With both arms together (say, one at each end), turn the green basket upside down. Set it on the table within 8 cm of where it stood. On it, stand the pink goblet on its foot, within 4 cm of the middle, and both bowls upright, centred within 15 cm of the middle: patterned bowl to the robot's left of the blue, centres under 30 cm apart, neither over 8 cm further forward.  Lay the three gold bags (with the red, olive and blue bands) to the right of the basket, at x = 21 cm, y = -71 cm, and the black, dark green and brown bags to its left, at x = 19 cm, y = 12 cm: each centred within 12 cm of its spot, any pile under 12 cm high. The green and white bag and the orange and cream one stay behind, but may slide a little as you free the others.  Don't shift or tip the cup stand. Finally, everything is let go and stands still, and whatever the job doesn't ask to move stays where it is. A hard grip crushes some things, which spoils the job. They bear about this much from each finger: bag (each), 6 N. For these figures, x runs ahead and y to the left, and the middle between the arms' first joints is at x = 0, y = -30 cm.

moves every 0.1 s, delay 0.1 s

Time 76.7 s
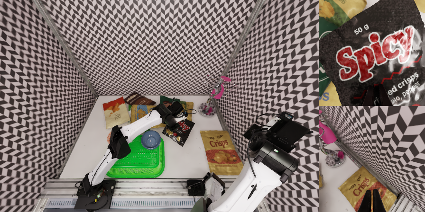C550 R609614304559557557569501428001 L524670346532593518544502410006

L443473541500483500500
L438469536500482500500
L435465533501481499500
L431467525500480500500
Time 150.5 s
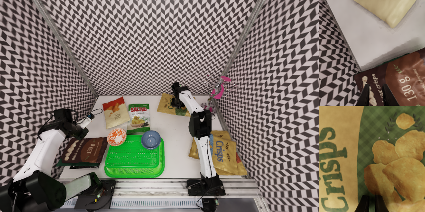C550 R538679394509595530596500473006 L382660333483589541581537454019

hold
R508496489500497500500
R516491477499494500500
R515489476499493500500
R517485478502490501500
R518489477503486501500
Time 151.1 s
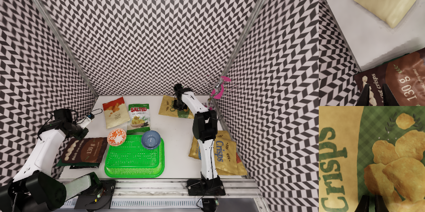C550 R541676386508595529597499477006 L382660333483589541581537454019

R519495467500482501500
R513496477501484501500
R512495479502483502500
R513498476501482502500
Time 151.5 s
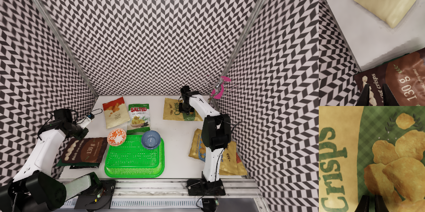C550 R548672375505595531599498489006 L382660333483589541581537454019

R516500467499480502500
R513499475500484502500
R512499475500484502500
R513501473500484502500
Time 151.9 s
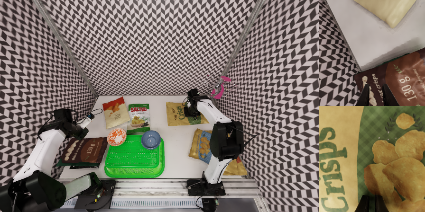C550 R554669365500595532600499503006 L382660333483589541581537454019

R516504465499484502500
R513503472499487502500
R513502473500489502500
R513503472499490502500
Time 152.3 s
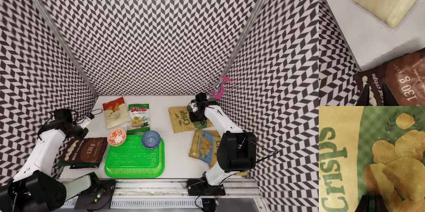C550 R560668355497594533599499513006 L382660333483589541581537454019

R518506464498491502500
R514505472498492503500
R513506470497494503500
R513507468497496503500
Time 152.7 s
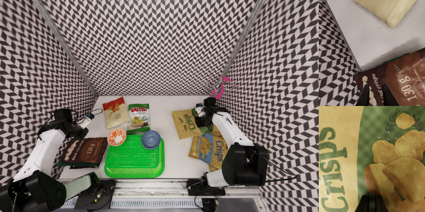C550 R567667346496594534598498518006 L382660333483589541581537454019

R517509460496498503500
R513508467496498503500
R512508468496500503500
R512511466496502504500
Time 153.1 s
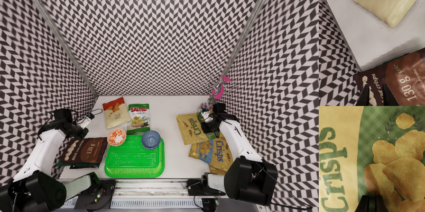C550 R574666336497593535599497516006 L382660333483589541581537454019

R516512459495504504500
R512510466496503504500
R511511468496505505500
R511514466496507505500
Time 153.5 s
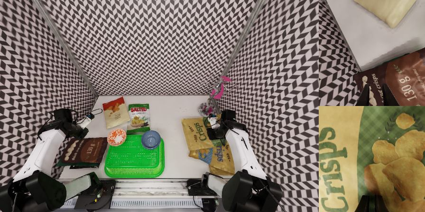C550 R581666325500593536600497508006 L382660333483589541581537454019

R515516460496511506500
R510513468496508505500
R508516470497509506500
R508520470497509506500
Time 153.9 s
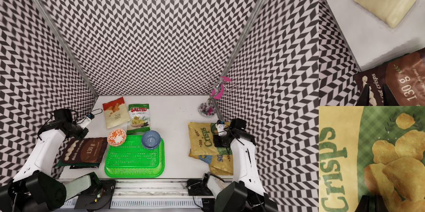C550 R587668315505593535600497495006 L382660333483589541581537454019

R509523468497511506500
R504516480498506505500
R498519492499502505500
R496523497499499505500
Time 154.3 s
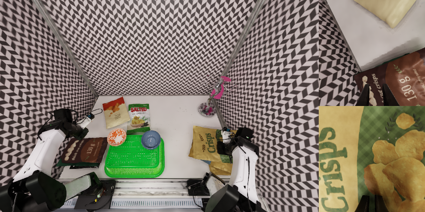C550 R591672306509594533598497482006 L382660333483589541581537454019

R496526498499499505500
R497518500500499504500
R497515503501499504500
R497514504501499504500
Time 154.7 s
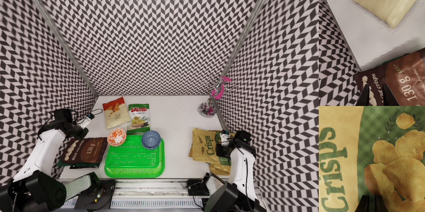C550 R591678304508594532598498481006 L382660333483589541581537454019

R496516503500499504500
R496516502500499505500
R496516502500499505500
R495517502499499505500
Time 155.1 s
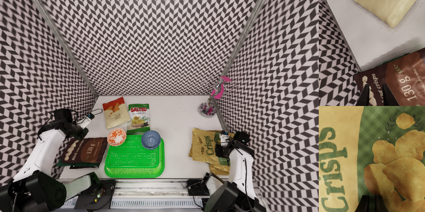C550 R591680305509594533598498481006 L382660333483589541581537454019

R495515502499498505500
R495512502499498505500
R495509501500498505500
R494508501499498505500
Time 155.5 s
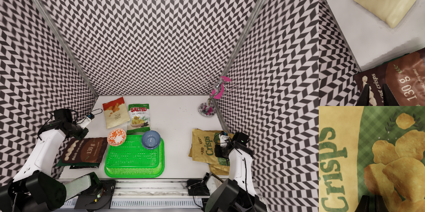C550 R592682305509594533598498481006 L382660333483589541581537454019

R493508500499498505500
R494507500499499504500
R496504500
R498502500
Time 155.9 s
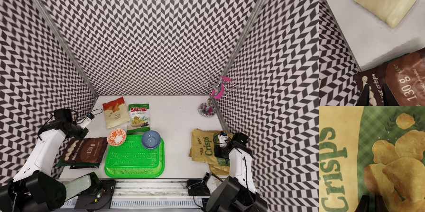C550 R591684305505594532598501482006 L382660333483589541581537454019

hold
hold
hold
hold
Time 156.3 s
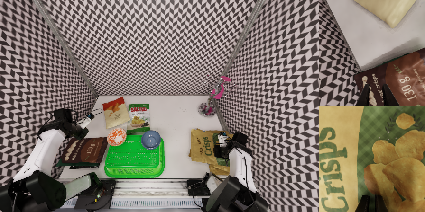C550 R590684305504594533598502482006 L382660333483589541581537454019

R500500499500500500507
R500500499500500500507
hold
hold
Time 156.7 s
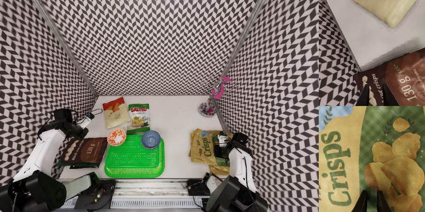C550 R590684305504594533598502482012 L382660333483589541581537454019

hold
hold
R499487496
R498473491
R496461496501498499500
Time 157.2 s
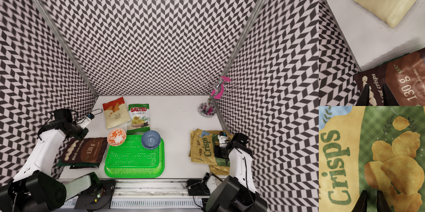C550 R590684304504595532598502482012 L382660333483589541581537454019

R495453505502496498500
R488455526503492495500
R482459544504489492500
R481460558505491487500
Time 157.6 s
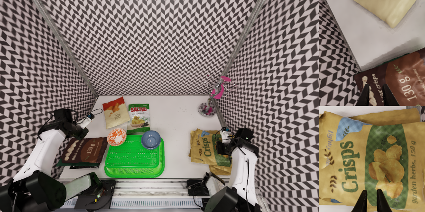C550 R588670309506593537599498489012 L382660333483589541581537454019

R488460564507497483500
R493458569513505479500
R496455572517510477500
R496453574522516475500
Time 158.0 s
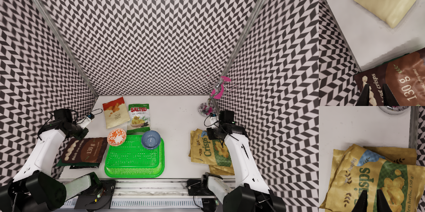C550 R580661328513589543599484503013 L382660333483589541581537454019

R497450577526520474500
R497448575531525474500
R498446572535528475500
R499445565539531478500
